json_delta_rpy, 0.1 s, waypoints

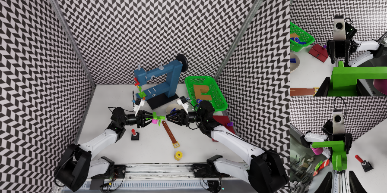R 211 -51 284, -1 100 -4, 78 -2 -63, 31. L 215 33 287, 4 -100 7, -79 1 61, 36. Camera -120 72 884, 63 1 -78, -1 -100 -2

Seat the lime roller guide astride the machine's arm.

{"right": {"position": {"x": 0.5, "y": 0.6, "z": 3.4}, "rotation": {"roll": 0.2, "pitch": -0.5, "yaw": 0.1}, "grip": 0.33}, "left": {"position": {"x": -0.1, "y": 0.1, "z": 1.0}, "rotation": {"roll": -0.2, "pitch": -0.3, "yaw": 0.0}, "grip": 0.00}}
